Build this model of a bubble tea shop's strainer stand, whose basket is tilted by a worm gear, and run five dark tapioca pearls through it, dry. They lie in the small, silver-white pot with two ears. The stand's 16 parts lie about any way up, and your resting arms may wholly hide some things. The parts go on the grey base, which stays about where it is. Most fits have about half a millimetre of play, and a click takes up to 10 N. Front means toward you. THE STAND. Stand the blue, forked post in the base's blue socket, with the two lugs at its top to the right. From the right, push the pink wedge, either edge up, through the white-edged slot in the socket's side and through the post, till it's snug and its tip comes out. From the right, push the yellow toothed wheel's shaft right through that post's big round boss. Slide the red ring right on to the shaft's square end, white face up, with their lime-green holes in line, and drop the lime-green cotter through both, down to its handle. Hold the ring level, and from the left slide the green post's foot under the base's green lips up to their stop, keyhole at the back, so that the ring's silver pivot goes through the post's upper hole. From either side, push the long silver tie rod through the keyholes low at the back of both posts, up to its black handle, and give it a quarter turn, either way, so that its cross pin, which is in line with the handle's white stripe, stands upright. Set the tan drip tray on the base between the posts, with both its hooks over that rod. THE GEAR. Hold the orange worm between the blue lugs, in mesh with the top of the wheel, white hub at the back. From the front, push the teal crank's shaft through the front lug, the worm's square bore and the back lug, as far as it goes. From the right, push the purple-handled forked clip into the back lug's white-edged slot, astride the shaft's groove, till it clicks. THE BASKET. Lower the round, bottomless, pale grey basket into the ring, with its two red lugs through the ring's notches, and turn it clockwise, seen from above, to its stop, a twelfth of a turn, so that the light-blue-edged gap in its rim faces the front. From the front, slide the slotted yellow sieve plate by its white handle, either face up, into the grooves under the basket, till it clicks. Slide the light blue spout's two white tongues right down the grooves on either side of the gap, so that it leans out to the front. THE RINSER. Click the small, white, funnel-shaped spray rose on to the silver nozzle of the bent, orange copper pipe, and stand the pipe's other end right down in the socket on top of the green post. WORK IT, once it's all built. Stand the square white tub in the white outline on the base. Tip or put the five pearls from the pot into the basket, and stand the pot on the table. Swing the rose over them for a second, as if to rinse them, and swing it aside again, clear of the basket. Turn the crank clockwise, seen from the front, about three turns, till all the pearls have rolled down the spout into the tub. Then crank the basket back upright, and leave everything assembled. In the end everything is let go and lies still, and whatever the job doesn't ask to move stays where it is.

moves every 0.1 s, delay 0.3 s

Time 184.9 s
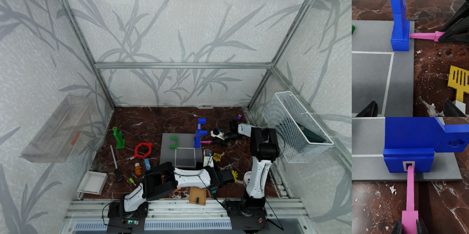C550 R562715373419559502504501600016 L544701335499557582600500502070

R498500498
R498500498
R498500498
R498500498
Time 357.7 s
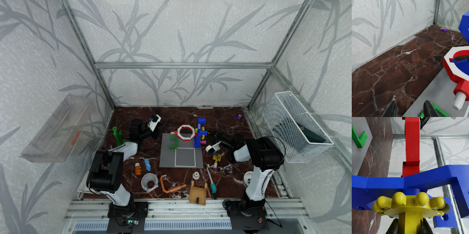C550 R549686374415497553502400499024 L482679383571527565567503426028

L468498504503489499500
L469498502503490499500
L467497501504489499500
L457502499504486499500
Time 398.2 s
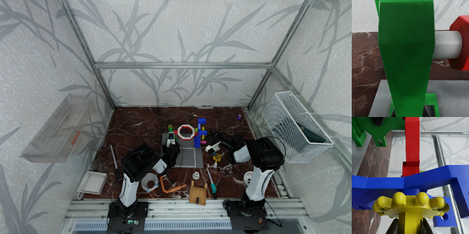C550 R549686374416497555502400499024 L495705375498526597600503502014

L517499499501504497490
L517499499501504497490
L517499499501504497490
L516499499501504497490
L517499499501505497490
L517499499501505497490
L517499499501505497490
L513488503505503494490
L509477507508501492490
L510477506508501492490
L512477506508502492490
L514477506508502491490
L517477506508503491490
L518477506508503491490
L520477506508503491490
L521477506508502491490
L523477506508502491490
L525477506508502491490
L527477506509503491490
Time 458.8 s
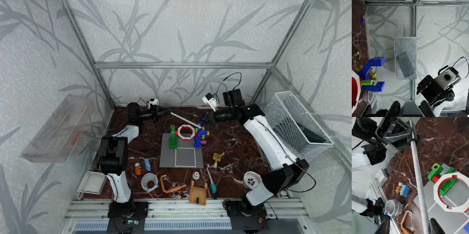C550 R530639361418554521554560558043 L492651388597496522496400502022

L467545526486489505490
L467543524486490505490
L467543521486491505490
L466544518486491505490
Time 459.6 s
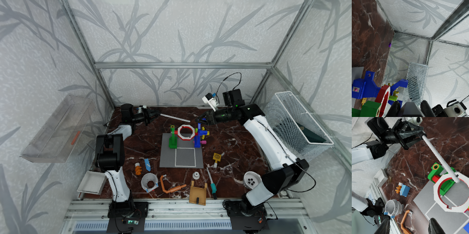C550 R530639361418554521554560558043 L474671400589512544501403525022

L467543502485494504490
L467544499484494504490
L467544497484495503490
L467544493483495503490
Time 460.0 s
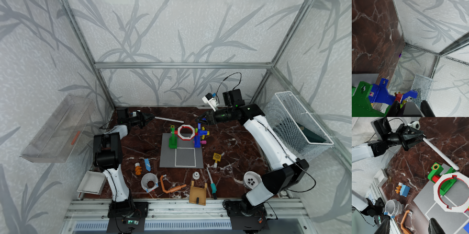C550 R530639361418554521554560558043 L464680401584522550503407536022

L468545489483496502490
L470543486483496502490
L471542483482496501490
L472540481482497500490
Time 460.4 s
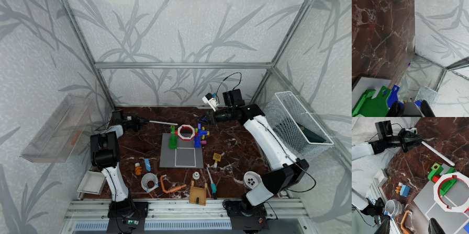C550 R530639361418554521554560558043 L452692400577535553505413549022

L475537481483497499490
L484528486487499498490
L490524487489499497490
L493521488490498496490
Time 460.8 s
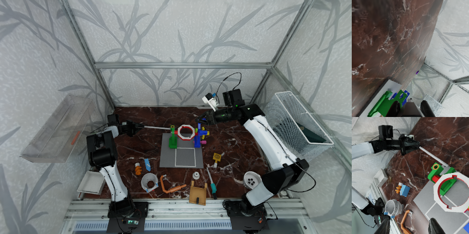C550 R530639361418554521554560558043 L444700396572545552506420560022

L498516494493498495490
L502513497495498495490
L509511497495499494490
L512509497496500494490
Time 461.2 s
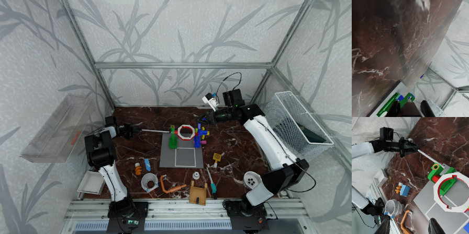C550 R530639361418554521554560558043 L439706392570551550506426567022

L513507496496500494490
L515505496496501493490
L515503496497501493490
L513500497497501494490
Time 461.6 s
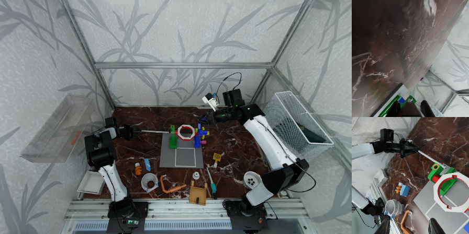C550 R530639361418554521554560558043 L438708392568552551505427568022

L511499497498501494490
L508497498498501494490
L506497498498501495490
L505496498499500495490
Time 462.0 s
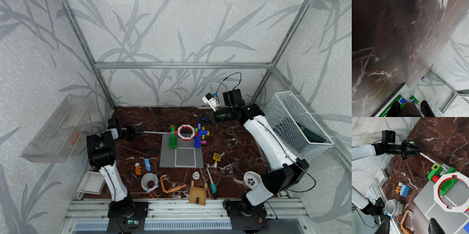C550 R530639361418554521554560558043 L442710391569553550504429570022

L505496498499500495490
L505496498498501495490
L505495499499501495490
L505495499500501496490
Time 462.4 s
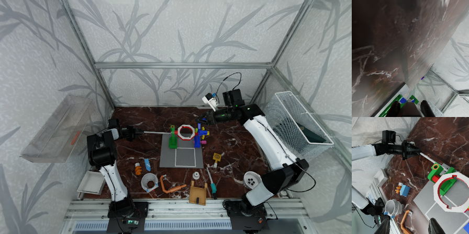C550 R530639361418554521555560558043 L442710391569552550504429570022

L504495500500501496490
L503497500
L502498500
L500499501
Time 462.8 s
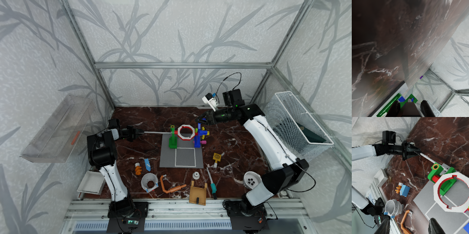C550 R530639361418554521555560558043 L443710390570551549502430571022

L500500501
hold
hold
hold
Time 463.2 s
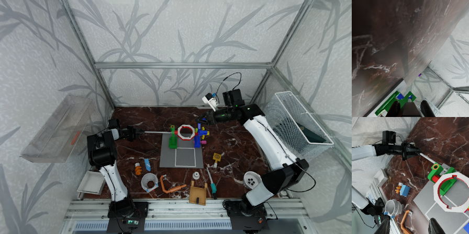C550 R530639361418554521555560558043 L444709390572550549501430571022

R510499497499501498500
R519497493497501497500
R520500497496504494500
R514504502496507492500
R501518510496511487500
R491531518496515483500
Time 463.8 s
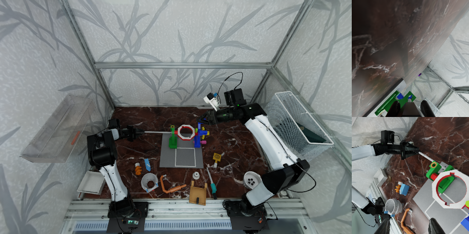C550 R533638361419555521556561556043 L444709390572550549501429571022

R483540518495517480500
R481541520497519479500
R490527518500517485500
R490523517503518485500
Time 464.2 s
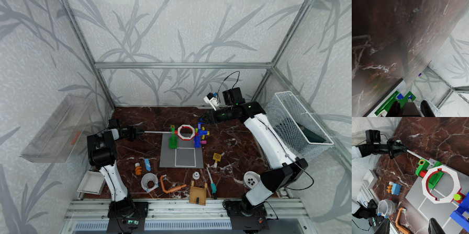C550 R533643363429565525568555549043 L444709390572549549501429571022

R488522516504519484500
R481527515506521482500
R476531512507522481500
R478529511511524482500
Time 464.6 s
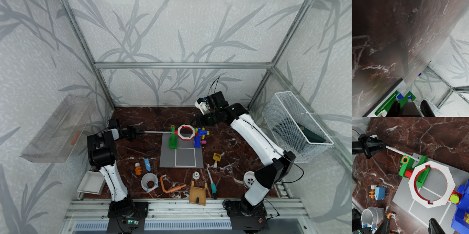C550 R527653365445578531582543537043 L444709390572549549501429571022

R480523512515525484500
R479519510519524487500
R477519507521524489500
R477522503521522491500
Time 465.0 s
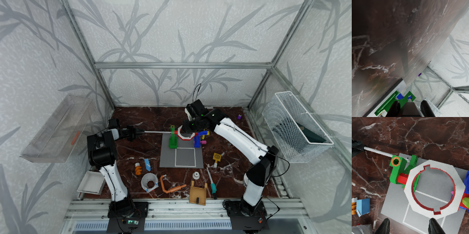C550 R516664364466585541593525527043 L444709390572549549501429571022

R478525500521520493500
R489519503517517495500
R492521501516514496500
R492522498516512498500
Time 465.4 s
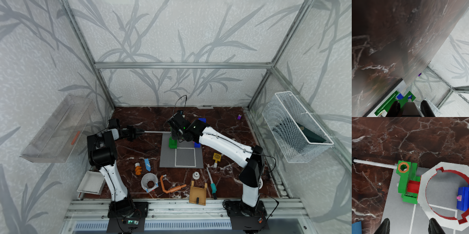C550 R505670362482579559598511515043 L444709390572549549501429571022

R494522497514510497500
R493529491514509497500
R496529490514509498500
R500529490514509498500
